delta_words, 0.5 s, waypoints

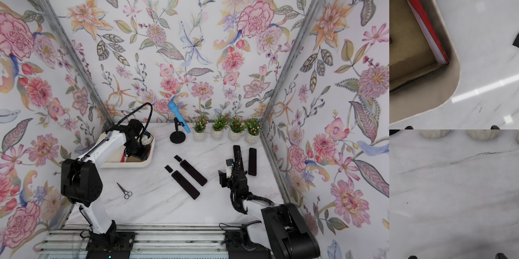R 167 795 425, -20 47 86, 98 3 22, 59. L -296 732 479, 5 99 12, 93 0 -37, 60. Camera 870, 0 73 68, 100 0 0

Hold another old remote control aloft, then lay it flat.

R right 109 down 9 away 52 tipnear 7 cw 18 tipright 2 open 1 L right 73 up 1 near 109 tipnear 9 cw 24 tipleft 2 open 1
